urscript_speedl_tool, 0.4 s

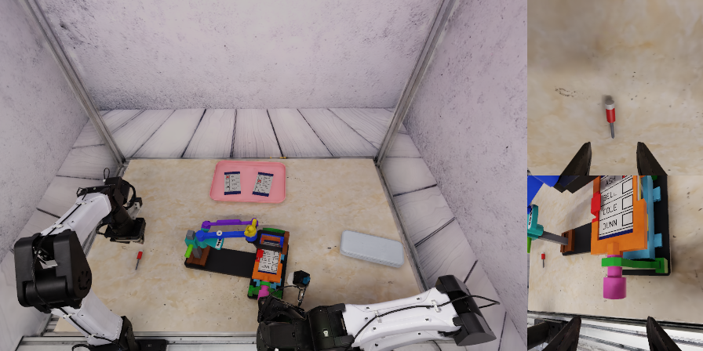R 19 758 221, -39 70 60, 81 57 -13, 55. L -419 806 435, -1 100 3, 100 1 0, 37. Camera 892, 0 75 66, 100 0 0

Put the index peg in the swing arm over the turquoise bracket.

speedl(in_tool([0.000, 0.000, 0.000, 0.00, 0.00, 0.00]), a=5) # right
rq_move(95) # right
speedl(in_tool([-0.008, -0.010, 0.026, 0.00, -0.02, -0.05]), a=5) # left
rq_move(148) # left
